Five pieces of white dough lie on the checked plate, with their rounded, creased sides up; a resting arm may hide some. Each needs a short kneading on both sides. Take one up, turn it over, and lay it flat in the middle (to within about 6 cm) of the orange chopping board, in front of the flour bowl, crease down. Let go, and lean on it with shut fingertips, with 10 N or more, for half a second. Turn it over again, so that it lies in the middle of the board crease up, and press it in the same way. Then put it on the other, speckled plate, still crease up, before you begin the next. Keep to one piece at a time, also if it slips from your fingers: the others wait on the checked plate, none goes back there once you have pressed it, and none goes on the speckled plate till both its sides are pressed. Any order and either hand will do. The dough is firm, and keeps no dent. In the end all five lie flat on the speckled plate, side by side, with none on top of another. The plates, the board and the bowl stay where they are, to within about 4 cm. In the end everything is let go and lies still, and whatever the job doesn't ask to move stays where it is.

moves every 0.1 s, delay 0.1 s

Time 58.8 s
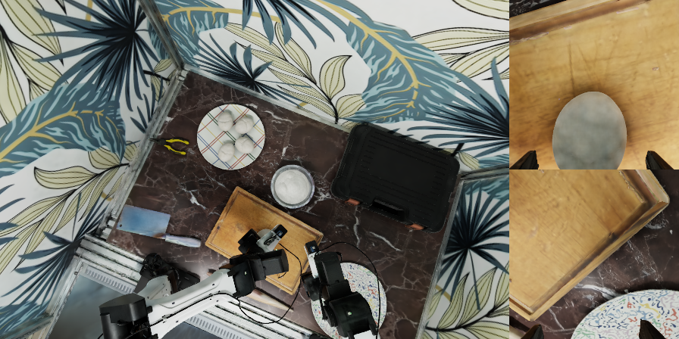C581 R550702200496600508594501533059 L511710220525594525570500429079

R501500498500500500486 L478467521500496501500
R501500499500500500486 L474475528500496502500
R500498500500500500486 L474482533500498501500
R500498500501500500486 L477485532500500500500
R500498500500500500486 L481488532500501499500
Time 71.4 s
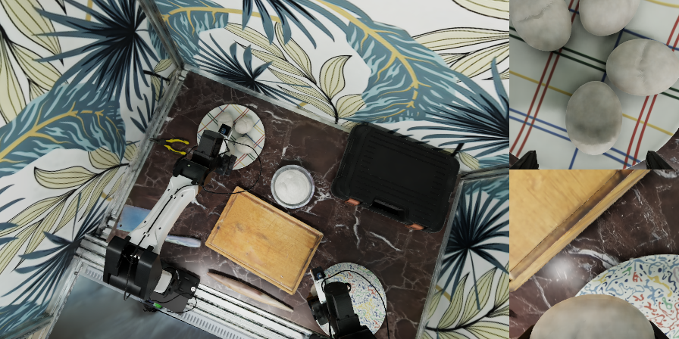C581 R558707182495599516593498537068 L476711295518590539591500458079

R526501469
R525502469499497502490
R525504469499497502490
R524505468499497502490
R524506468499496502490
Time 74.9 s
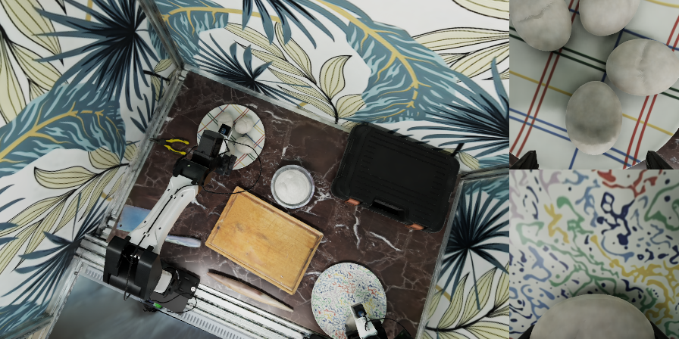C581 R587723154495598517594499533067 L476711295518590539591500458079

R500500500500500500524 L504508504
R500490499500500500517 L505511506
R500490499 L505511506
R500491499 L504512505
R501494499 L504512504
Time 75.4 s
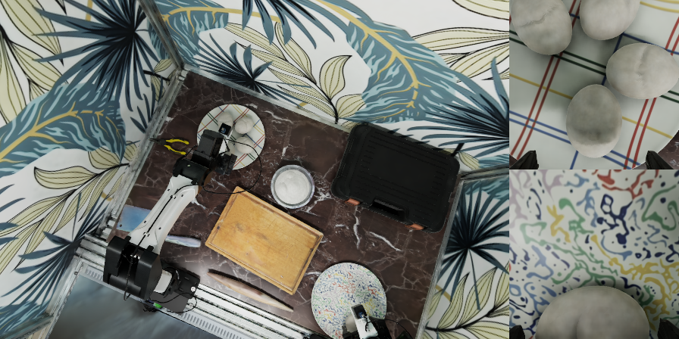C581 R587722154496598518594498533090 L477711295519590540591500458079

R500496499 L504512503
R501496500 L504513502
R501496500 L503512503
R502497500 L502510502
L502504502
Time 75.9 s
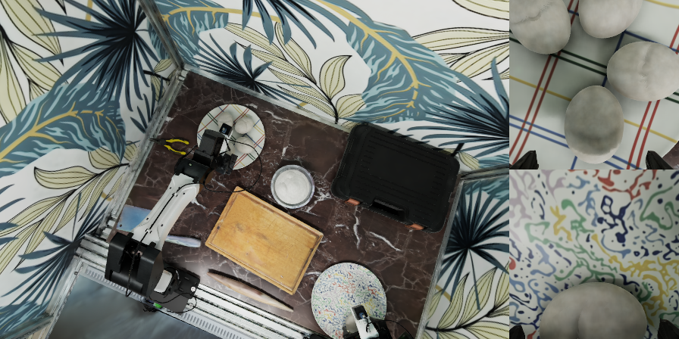C581 R586721154495598517594499533090 L477713296518590539591500458079

L502499503
L502497503
L501497503
L501498502
hold
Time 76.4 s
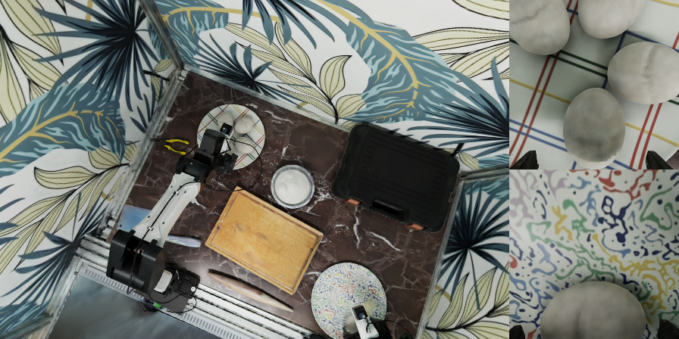C581 R586720154495598517594499534090 L477714296518590539591500458079

hold
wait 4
R498493506 L501503499499500501500
R496486513 L502506499
R495482516 L504512502
R495484514 L504515503
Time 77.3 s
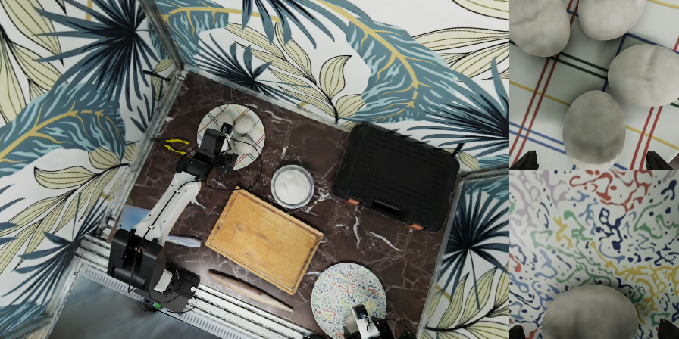C581 R586717157495598518593498536090 L477715297518591538591499458079

R495488508498504501500 L504515505
R497494502497504501500 L503508505
R498495501498504500500 L503505505
R498495502498503500500 L503504505
R498494503 L503505505
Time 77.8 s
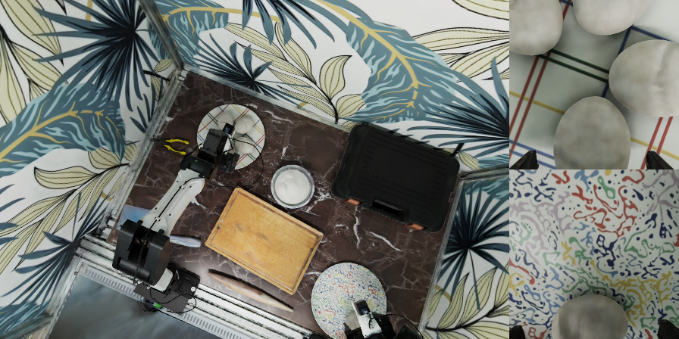C581 R585713161494598519594499535090 L478720298518591537591499458079

R499494504 L503506504
R499494504 L503506504
R498494503 L503506505
R499496502 L503504504
R500499499498502498500 L502502503
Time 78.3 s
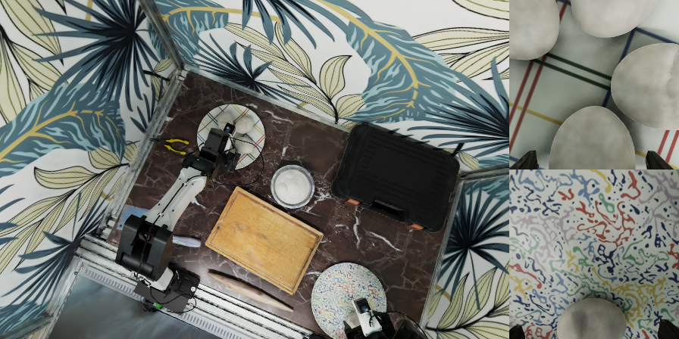C581 R584710163493598519594500535090 L479723299518591537591499458079

R501501498498502498500 L502499501
R502501498 L502499501
R502501498 L502499501
R502501498
R501501498
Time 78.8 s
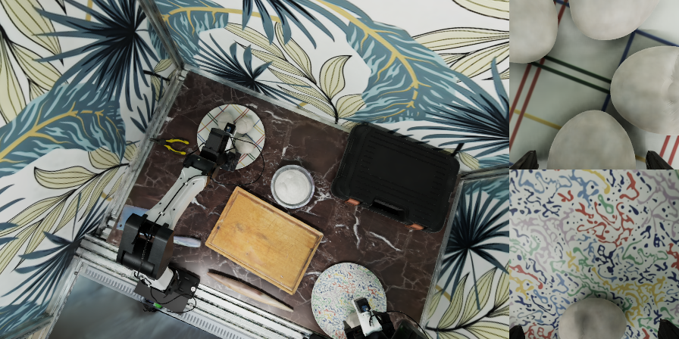C581 R584710163494598518594499533090 L479723299518591538591500458079

hold
hold
hold
R495496505503498503500 L500500500499500500493
R491491511507496506500 L500500500499500500493
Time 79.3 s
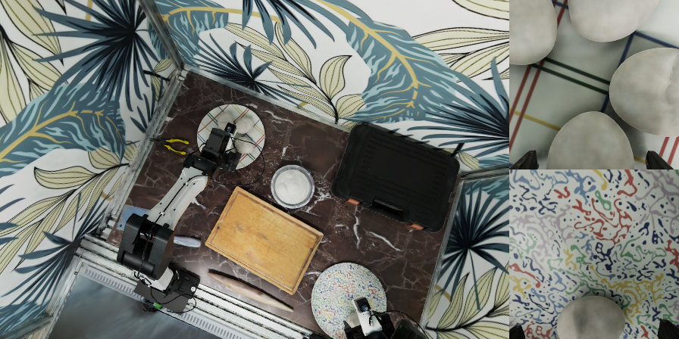C581 R584710163495598517594499533090 L479723300518591538591500458078

R487487516510495508500 L499500499499500500486
R484483521513494510500 L498502497498500501486
R482483523515493511500 L498503496498500501486
R481483523515492512500 L498503497498500501486
R480482524516492512500 L500488497496501495486
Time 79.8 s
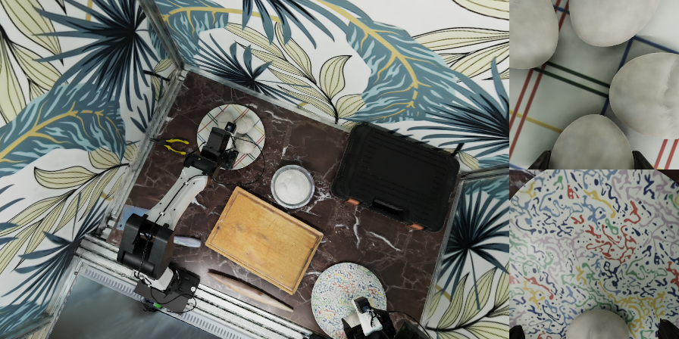C581 R581707167487596525593503536090 L479722300518591538591500458056

R481481526517492511500 L500473497493502490486
R481481527517492511500 L506462491491503485486
R481481528518492511500 L511454488491503482493
R482480529518492511500 L518454478491503480493
R482480530519492510500 L523451471491503479493
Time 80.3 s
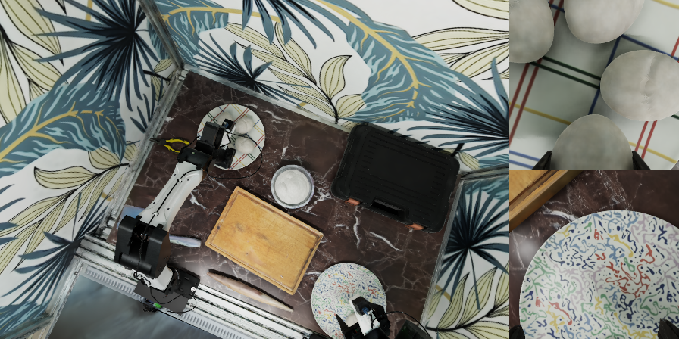C581 R574702174472588538590510543090 L481717297528592526589484458053

R482480530519492510500 L527451468492503478490
R482479530519493511500 L529453467492503477490
R481481529518493511500 L530458465492503477490
R481482528518493512500 L531464461491503477490
R480483528518493512500 L532469456490504477490
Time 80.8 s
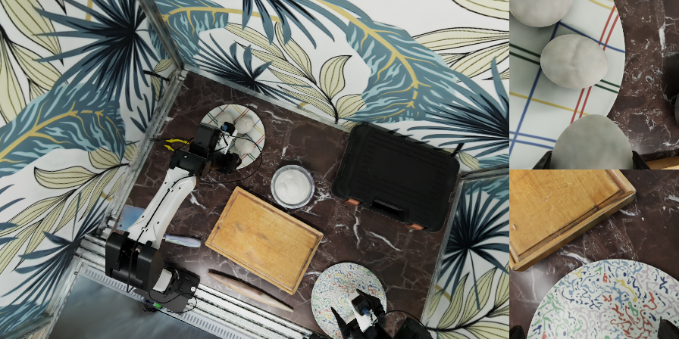C581 R568696182461577550585509552090 L488705287548586516583461461053

R480485527517494513500 L533471456490504477490
R479487526517494513500 L533471458491504477490
R480487526517494513500 L533469461492503476490
R481487526517493512500 L534469462492503475490
R481485526518493512500 L534469463493503474490
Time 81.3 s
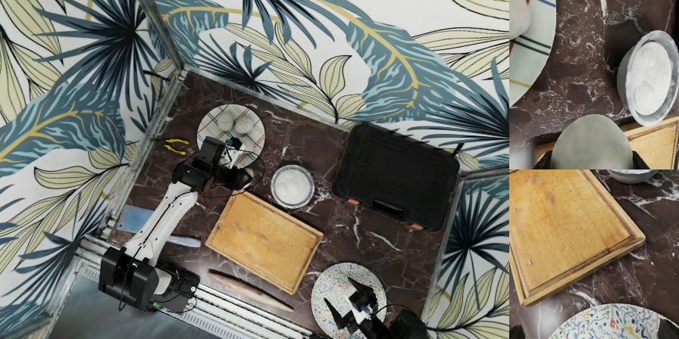C581 R563694190450565557581511558090 L497702272563577502574441467053

R480485526518493512500 L534470463493503474490
R480486526518493512500 L534469463493504474490
R481485526518493512500 L534468464494504474490
R482484526519493512500 L534468465494504473490
R482484526519493511500 L533468465494503473490
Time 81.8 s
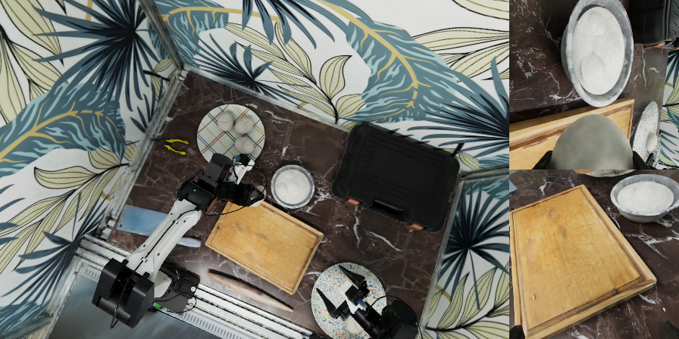C581 R556693199439548563575512565090 L509700256580560491557421477053

R481484525520493511500 L533467465494503473490
R481484525520493511500 L533465466494503472490
R482483524521493511500 L533463466495504472490
R483482524521493510500 L532462467496504471490
R483480523522493510500 L531461467496504471490
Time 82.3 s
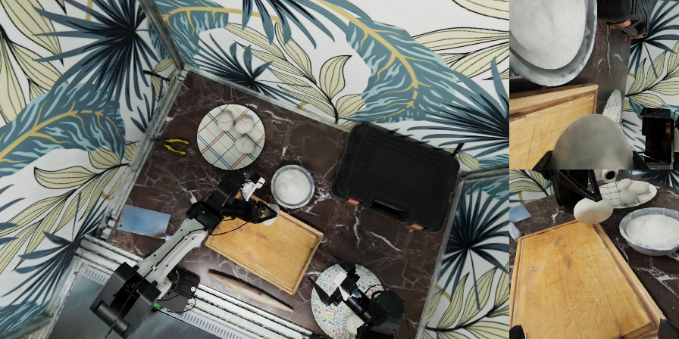C581 R550694206431533564571512570090 L518700242589542484541409490052

R482480522523493510500 L530461467496504471490
R482480520523493509500 L529464466496503471490
R485479516522494508500 L523468471497503475490
R488477512521495506500 L517468478498501477490
R491478508519495505500 L513466486500500479490
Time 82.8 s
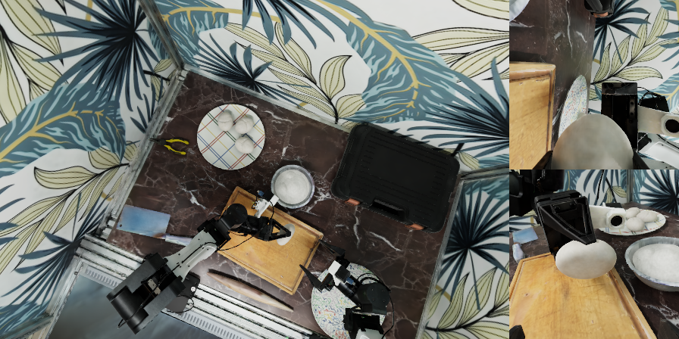C581 R544695215425515564566510575090 L529697228595519477520402501052

R491481507517495505500 L512469487501499480490
R487483509514496503500 L507474490502499484490
R482482512513497502500 L502477493503499487490
R479481515511498500500 L497478498505499490490
R482486517509500500500 L496481499505499492490
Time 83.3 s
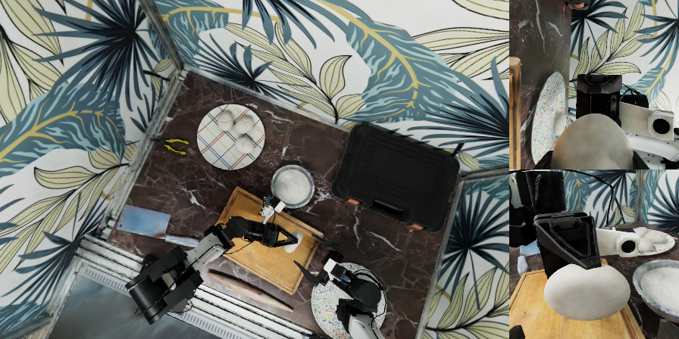C581 R539692219420505560561505579090 L534693224597506476507400506052

R487491516506502500500 L496485499505499493490
R491495514505503500500 L496486499505500494490
R493495512505503500500 L497486499505500494490
R494494511505503500500 L498487499504500495490
R495494510505502500500 L499490499503500496490
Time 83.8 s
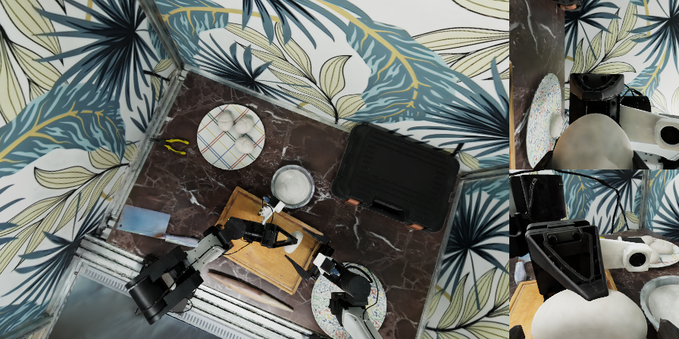C581 R532691223420504560560503580090 L533691224597503477504400504051

R495493510505502500500 L499492499502500497486
R495494509504502500500 L500494500502500498493
R495495508504502500500 L500497500501500499493
R498497506503502500500 L500500500500500500493
R500498505503502500500
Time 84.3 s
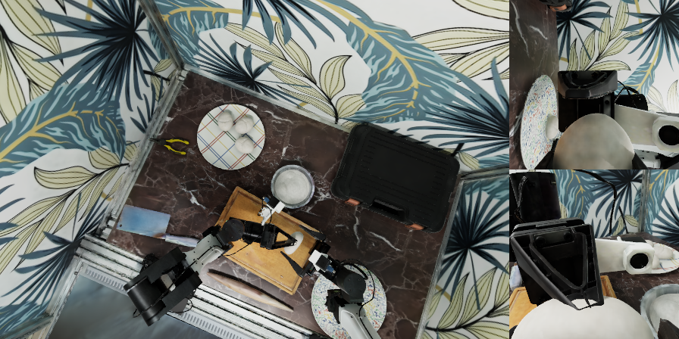C581 R530690226420503560560502580090 L533689224597500477500400501050

R502498504503501500500
R501497503503501501500
R501497503503501501500
R501496502503501500500
R501495502504501500500
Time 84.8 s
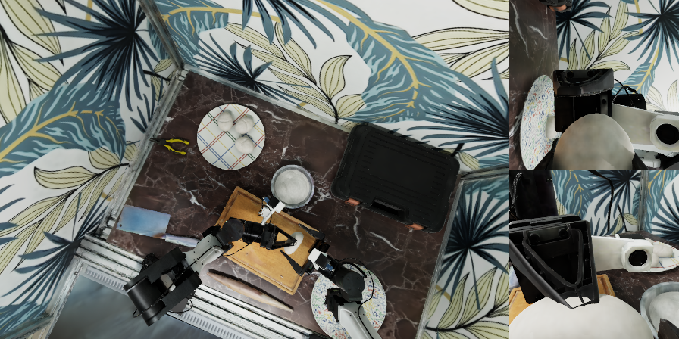C581 R530691226421503561561503579090 L533688224597500477500400501050

R501494502504501500500
R501495501503500500500
R501498501
hold
hold
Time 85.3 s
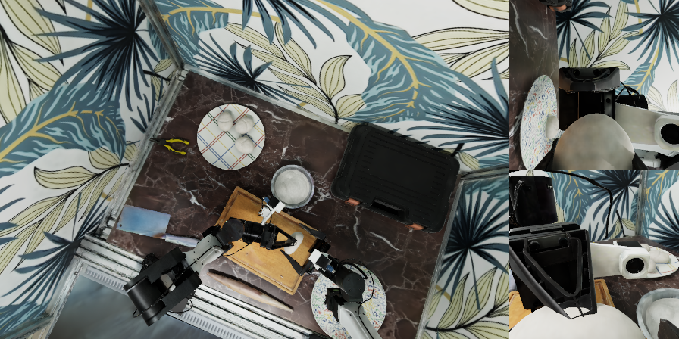C581 R530689227421501561561500579090 L533688224597500477500400501050

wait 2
R500501500500500500493
R500500500500500500493
R500500500500500500486
R500500500500500500486
R500500500500501500486
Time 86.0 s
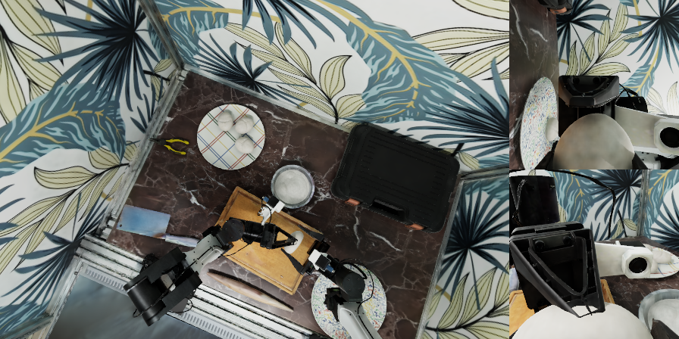C581 R529689226420501560560500580077 L533688224598500479500400501050

R501500501500501500486 L499501498
R502500502500502500486 L499501497
R502500502500502500486 L499501497
R502500502500502500486 L499501497
R502500501500502500493 L499501497
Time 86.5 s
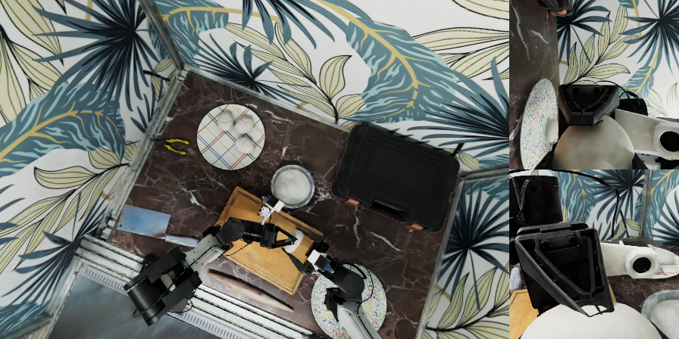C581 R529689226420501560560500580067 L533688225598500479500400501050

R502500502500502500493 L499501497
R501500501500501500493 L499501497
L499501497
R502500501 L500501498
R502500501 L500501498
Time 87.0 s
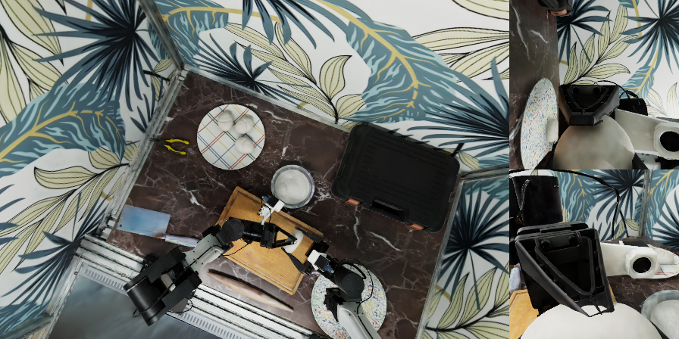C581 R529689226420501560560500580067 L533688225598500479500400501050

R502500501 L500501498500501501528
L500501498500501501528
L500501498500501500518
R497500496 L501500503
R495500495500496500490 L502500506500496500500
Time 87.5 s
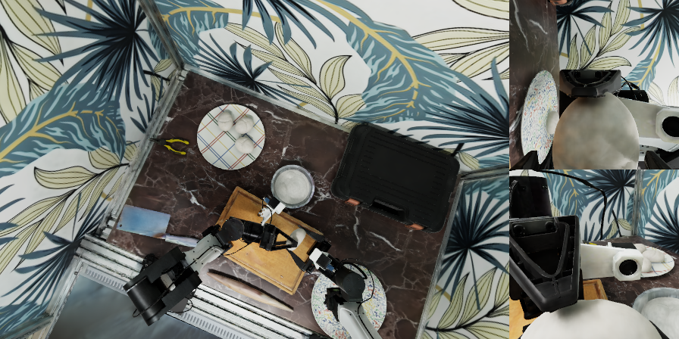C581 R530689228423501563563500577067 L533689223597500474501400501077

R495500495500496500490 L502500506500496500500
R496500496500497500490 L488500509500496500500
R496500496 L474500511500497500500
R502501494493500495490 L463499514501495500500
R508501491487502489490 L459492517503494498500
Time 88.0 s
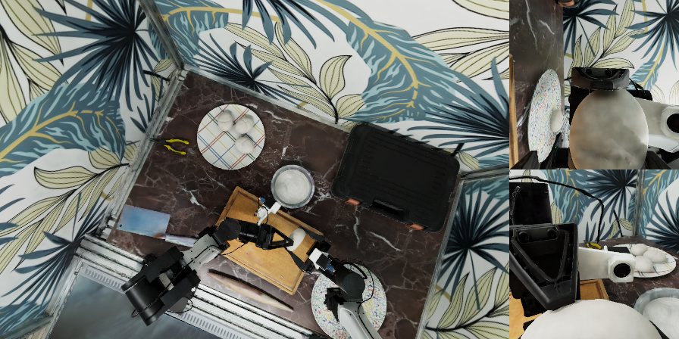C581 R530690227422502562562500578067 L528691224597503477504400504077

R509503486482505485490 L460490514504495497500
R508507484481506483490 L460491513504495497500
R500522488477507481490 L461493514504495497500
R493531492474508480490 L462494514504495497500
R485529494474508480490 L464493514504496498500
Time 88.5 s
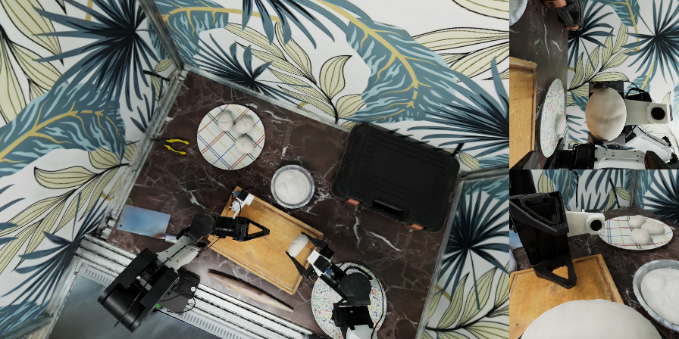C581 R530692223428530562567506574067 L510691232599502490503400505077

R485523495476509480490 L464493514504496498500
R488518498477510479490 L465493514504496498500
R490516499478510479490 L466497513503496499500
R490517499478510479490 L467497511503497499500
R491523498476510479490 L468496511503497499500
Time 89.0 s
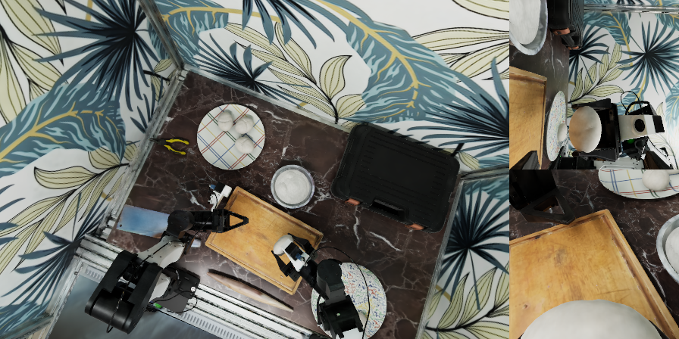C581 R522697222440558555572509569067 L497690240600502499502400504077

R492526496475511479490 L470495509504497499500
R492524495476511479490 L472496508503496500500
R493522494477510479490 L482496503503498500500
R494521494477510479490 L491497500
R496522493477510479490 L498500497
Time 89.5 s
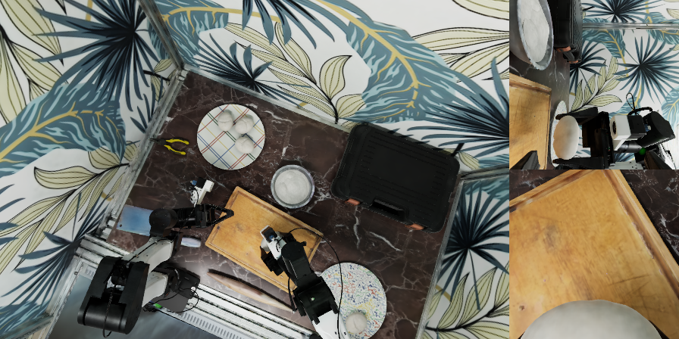C581 R514706223463585537580509559067 L487689244600501506501400501077

R498522491476510479490 L498501498
R501522488477509479490 L498501499
R504520486479508481490
R507516485482507483490
R510512485484506485490
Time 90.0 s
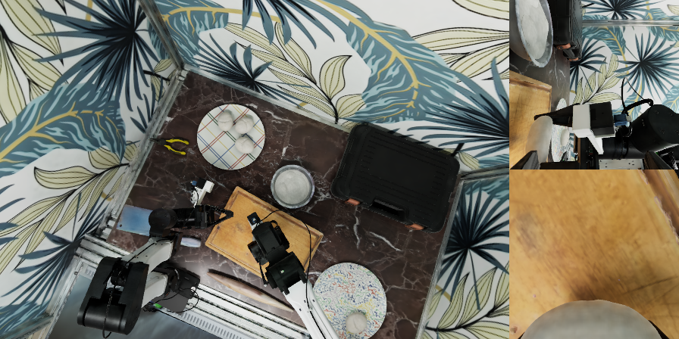C581 R510714224482597518586507551067 L487689244600501505501400501077

R510509487487505487490
R509508488489504489490
R508508488490503489490
R507507488490502489490
R506506489490502490490
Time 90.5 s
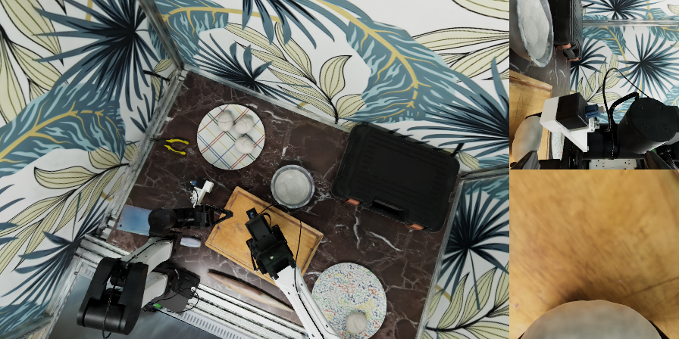C581 R511719223493600505589504546067 L486689244600501505501400501077

R506503489492501492490
R506500489494501493490
R507499489496501494490
R506500490496500495490
R505500491497500495490
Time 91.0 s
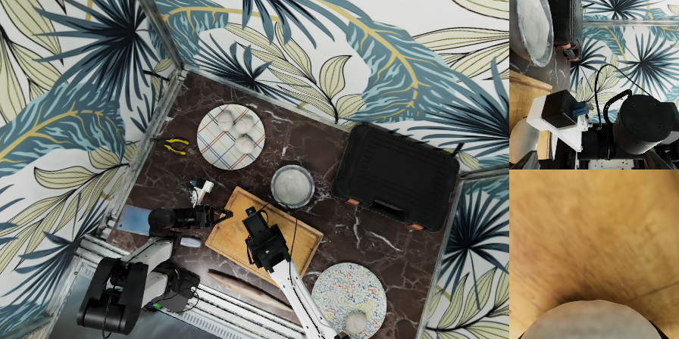C581 R511720223496600502590503544067 L486689244600501505501400501077

R505500491497500495490
R504500492497500496490
R503500495498500497490
R502500497
hold
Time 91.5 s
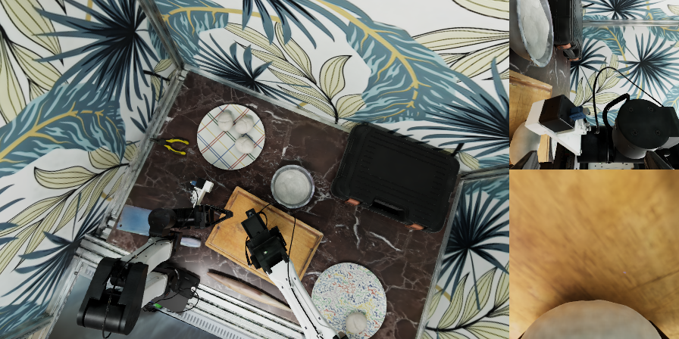C581 R512720220500600499590501544067 L486689244600501505501400501077

hold
hold
R500500501500500500520
R499500501500500501520
R499500501500500501514
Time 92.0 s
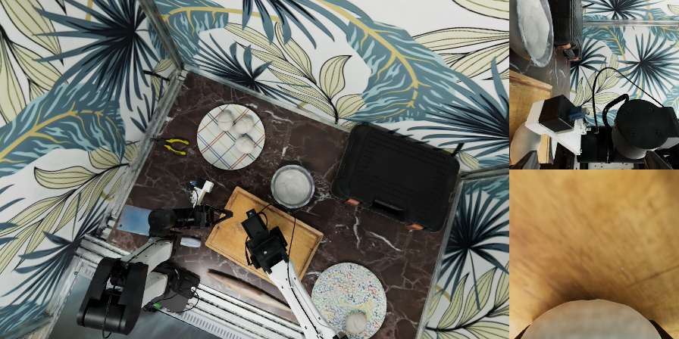C581 R512720220500600499590500544085 L486689244600501505501400501077

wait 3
R500492500
R500483500
R500472501
R501465502
R502474499
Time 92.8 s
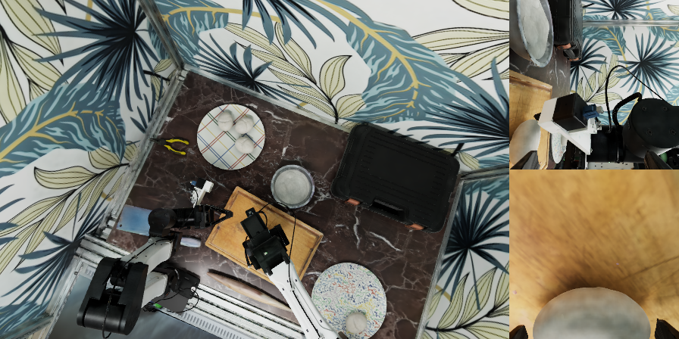C581 R511713222499600501590500544086 L486689244600501505501400501077

R504487495
R506498492497500498500
R505500494498500498500
R504500496
R503500496
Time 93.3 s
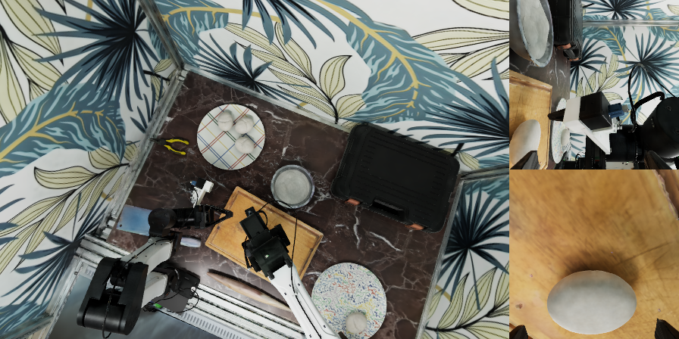C581 R511710222499600500590500544086 L486689244600501505501400501077

R502500497
R501499498
R500497500
R500497500
R500497500
R500497500
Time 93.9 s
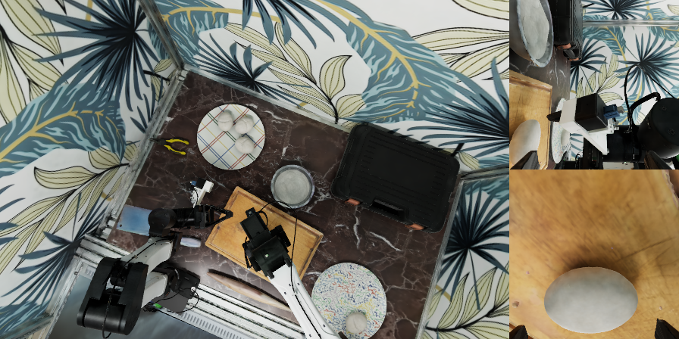C581 R512711221500600499590500544086 L486689244600501505501400501077

R500497501
R500497501
R499496501
R499496501
R499496501
R499497501
R499498501
hold
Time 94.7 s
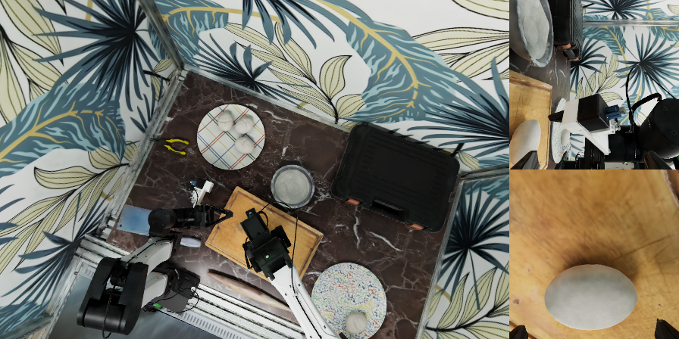C581 R512710221500600499590500544086 L486689244600501505501400501077

hold
hold
R499499502500500501493
R499498502501500501493
R499499503501500501486
R499500503501500501486
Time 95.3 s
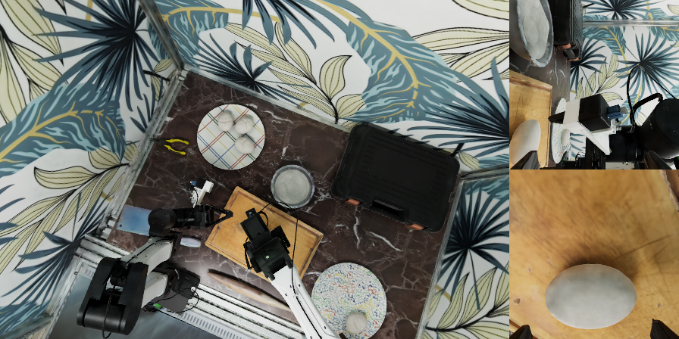C581 R512710221500600499590500544075 L486689244600501505501400501077

R500501503501500501486
R500501502500500501486
R500509502500500501486
R500516502500500500486
R503527497496500498486
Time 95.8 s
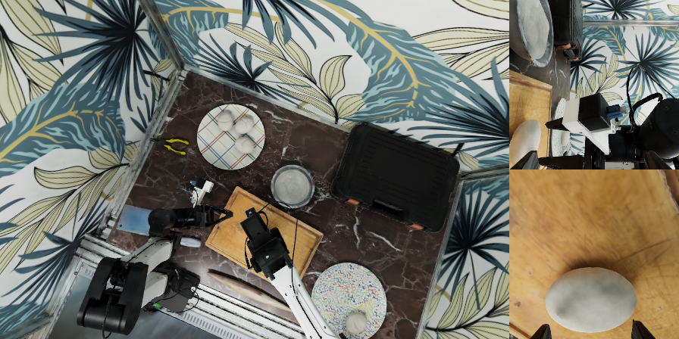C581 R512711221500600500590500544051 L486689244600501505501400501077

R505534494493500496486
R508540490491500495486
R510549486488500493486
R511553483486500492486
R513558480484500491486
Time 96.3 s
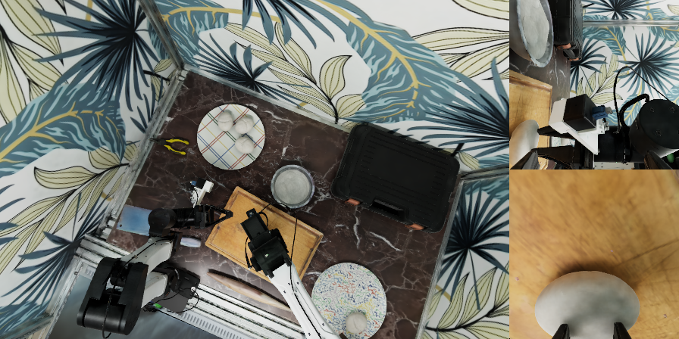C581 R513714221501600499590499544027 L486689244600501505501400501077

R512557480484500492486
R512557480484500492489
R511557480484500492491
R511557480484500492493
R511557480484500492495
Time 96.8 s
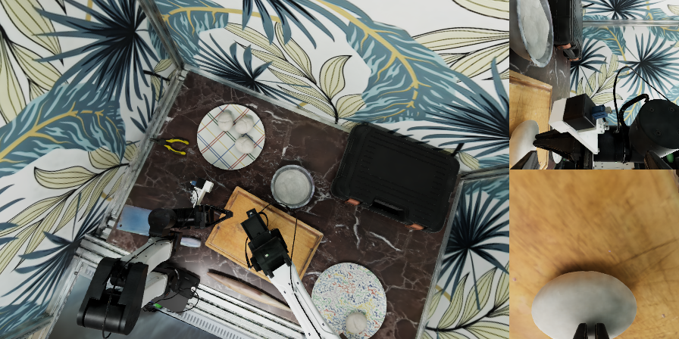C581 R513714221502600500590499544003 L486689244600501505501400501077

R511557480484500492500
R507542486488500495500
R503528493492500497500
R500513499497500500500
R497498504501500502500
R497488504
R497478504
R497479503
R499487500
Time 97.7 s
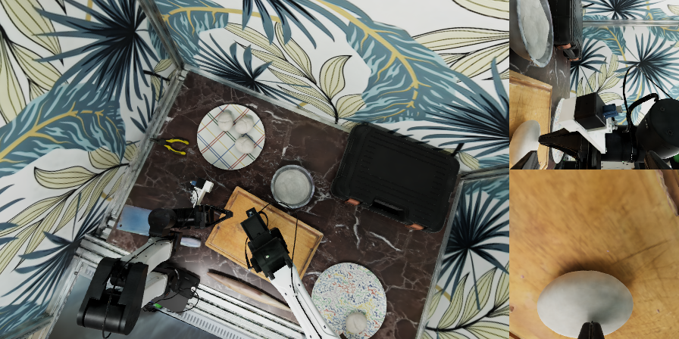C581 R512710222500600502590499544000 L486689244600501505501400501077

R502498496497499500500
R501500496497499500500
R500500498
hold
hold
